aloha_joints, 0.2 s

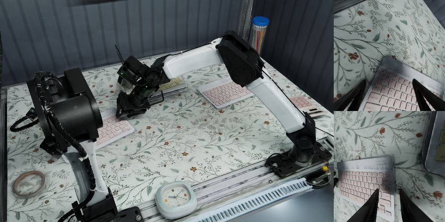R joints 48 138 108 -27 -3 41, 388 140 24, 31 45 -84, 19 -89 -41, 40. L joints 6 88 33 4 -5 -37, 352 355 30, 62 14 -77, 59 -74 34, 90. Camera -378 298 712, 69 -29 -66, -38 -92 0
[0.105, 1.539, 0.578, 0.076, -0.079, -0.651, 0.98, 0.830, 2.406, 1.888, -0.468, -0.061, 0.723, 0.44]

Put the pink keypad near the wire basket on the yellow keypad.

[0.112, 1.550, 0.575, 0.079, -0.079, -0.724, 0.98, 0.827, 2.407, 1.864, -0.451, -0.071, 0.705, 0.44]
